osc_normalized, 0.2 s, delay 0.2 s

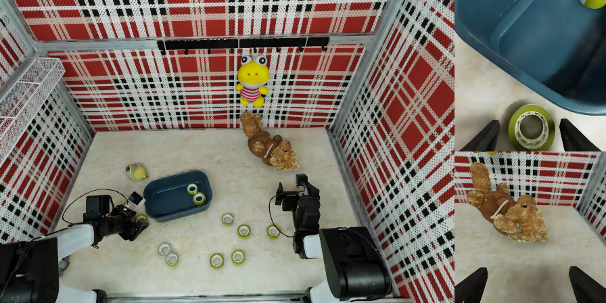R 383 -299 113, 97 -4 -24, -3 -100 4, 86. L 305 257 24, 50 -40 -77, -63 -78 -1, 64. Camera -101 -70 904, 63 1 -78, -1 -100 -1

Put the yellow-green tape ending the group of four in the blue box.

[0.000, 0.000, 0.000, 0.000, 0.000, 0.000, -1.00, 0.001, -0.001, 0.003, 0.000, 0.000, 0.000, -0.49]
